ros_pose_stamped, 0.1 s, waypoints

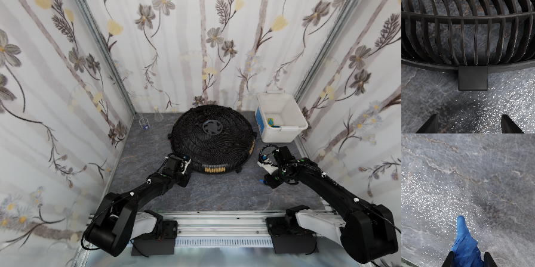R 187 -243 77, 16 16 -97, 48 -87 -7, 27. L 252 181 41, 47 -30 -83, -53 -85 0, 61. Camera -127 88 870, 62 0 -78, -3 -100 -2
right_pose: {position: {x: 0.1872, y: -0.2432, z: 0.0771}, orientation: {x: -0.963, y: -0.244, z: -0.098, w: 0.059}}
right_gripper: {position: 0.0268}
left_pose: {position: {x: 0.2524, y: 0.1808, z: 0.0411}, orientation: {x: 0.920, y: -0.263, z: 0.280, w: 0.082}}
left_gripper: {position: 0.0611}

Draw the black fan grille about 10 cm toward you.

right_pose: {position: {x: 0.1659, y: -0.2090, z: 0.0747}, orientation: {x: -0.977, y: -0.160, z: -0.135, w: -0.043}}
right_gripper: {position: 0.0000}
left_pose: {position: {x: 0.2619, y: 0.1710, z: 0.0320}, orientation: {x: 0.920, y: -0.259, z: 0.283, w: 0.078}}
left_gripper: {position: 0.0603}
